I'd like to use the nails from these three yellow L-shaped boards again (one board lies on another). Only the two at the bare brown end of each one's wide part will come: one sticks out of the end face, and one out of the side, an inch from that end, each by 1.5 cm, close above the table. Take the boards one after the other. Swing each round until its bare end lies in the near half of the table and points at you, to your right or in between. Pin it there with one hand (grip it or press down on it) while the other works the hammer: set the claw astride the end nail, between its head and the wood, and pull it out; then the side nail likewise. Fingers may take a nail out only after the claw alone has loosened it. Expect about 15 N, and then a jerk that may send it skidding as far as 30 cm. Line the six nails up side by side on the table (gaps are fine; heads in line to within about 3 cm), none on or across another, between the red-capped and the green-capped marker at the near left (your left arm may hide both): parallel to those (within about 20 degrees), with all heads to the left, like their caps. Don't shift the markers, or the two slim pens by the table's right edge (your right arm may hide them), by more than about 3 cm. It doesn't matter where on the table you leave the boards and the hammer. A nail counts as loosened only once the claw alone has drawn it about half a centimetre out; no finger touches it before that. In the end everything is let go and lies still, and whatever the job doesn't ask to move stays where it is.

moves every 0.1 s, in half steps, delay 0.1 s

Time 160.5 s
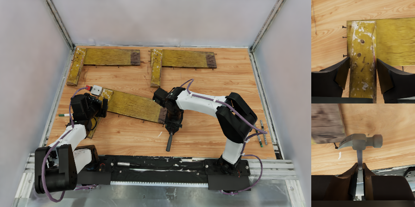C562 R516724331504600497595496468010 L426720368520553582596507472058

R459526473503584503491 L473588427457492518490
R481526504503556503491 L473588427457492518490
R491524516503536503491 L473588427457492518490
R500524509500520500491 L473588427457492518490
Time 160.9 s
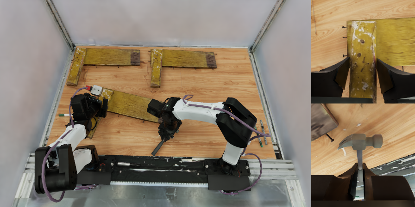C562 R508726325501600500577499436010 L426720368520553582596507472058

R507524503499514497491 L473588427457492518490
R513522499497510497491 L473588427457492518490
R513518495497508497491 L473588427457492518490
R515516496497506497491 L473588427457492518490
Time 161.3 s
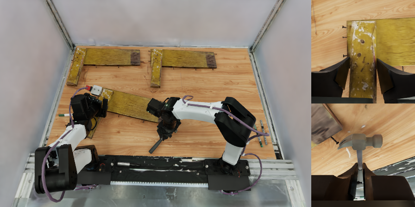C562 R507727326500600500574500433010 L426720368521553582596507472058

R516516494497506497491 L473588427457492518490
R513512495497504497491 L473588427457492518490
R508508497 L473588427457492518490
L473588427457492518490
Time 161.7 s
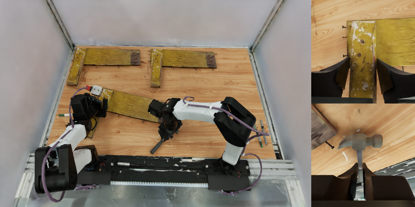C562 R509728325502600499573498432010 L426720368521553582596507472058

L473588427457492518490
L473588427457492518490
L473588427457492518490
L473588427457492518490
R498504505 L473588427457492518490
R497508512 L473588427457492518490
R492510514 L473588427457492518490
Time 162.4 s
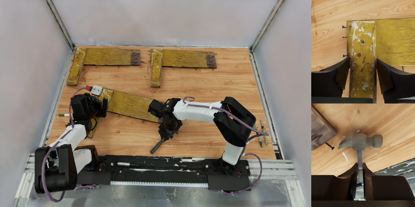C562 R509729326502600499572497431010 L426720368521553582596507472058

R487508514 L473588427457492518490
R477502512 L473588427457492518490
R471498511 L473588427457492518490
R468496512 L473588427457492518490
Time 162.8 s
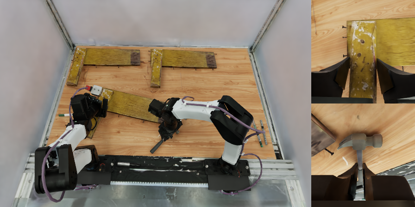C562 R509731327503600497572496430010 L426720368521553582596507472058

R467496511 L473588427457492518490
R468496512 L473588427457492518490
R467492510 L473588427457492518490
R466494507 L473588427457492518490
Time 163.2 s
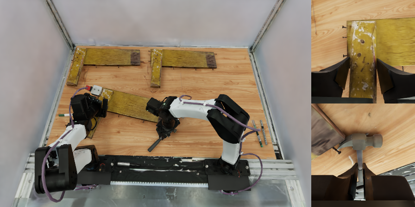C562 R506731328502600497571497430010 L426720368521553582596507472058

R466494507 L473588427457492518490
R467492505 L473588427457492518490
R468492503 L473588427457492518490
R472492503 L473588427457492518490
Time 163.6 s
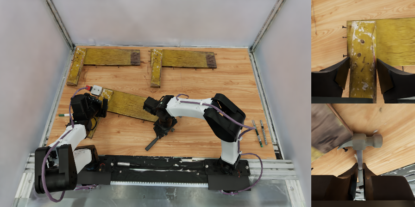C562 R503731329502600497571496430010 L426720368520553582596507472058

R470492504 L473588427457492518490
R470490504 L473588427457492518490
R468490503 L473588427457492518490
R471490502505496502491 L473588427457492518490
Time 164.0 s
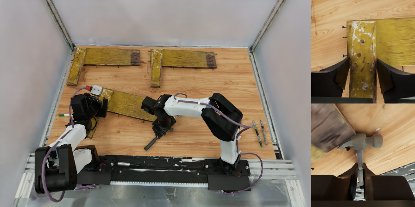C562 R502730329504600496571494430010 L426720368520553582596507472058

R471490502505496504491 L473588427457492518490
R471490502507496505491 L473588427457492518490
R471490502507496505491 L473588427457492518490
R500500500500500500491 L473588427457492518490
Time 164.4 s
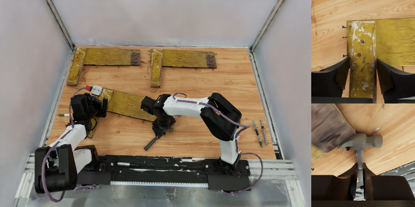C562 R502730329505600496571493430010 L426720368520553582596507472058

L473588427457492518490
L473588427457492518490
L473588427457492518490
L473588427457492518490
L473588427457492518490
L473588427457492518490
L473588427457492518490
L473588427457492518490
L473588427457492518490
L473588427457492518490
L473588427457492518490
R498500499501494503491 L473588427457492518490
R498500499505488504491 L473588427457492518490
R500500500504474506491 L473588427457492518490
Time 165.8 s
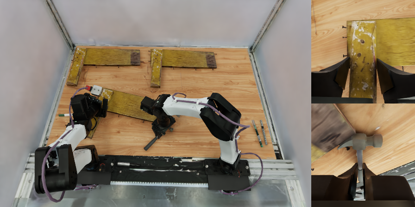C562 R502730329505600496571493430010 L426720368521553582596507472058

R503500499506462507491 L473588427457492518490
R505500498504454506491 L473588427457492518490
R508500497504448506491 L473588427457492518490
R510500498504444506491 L473588427457492518490
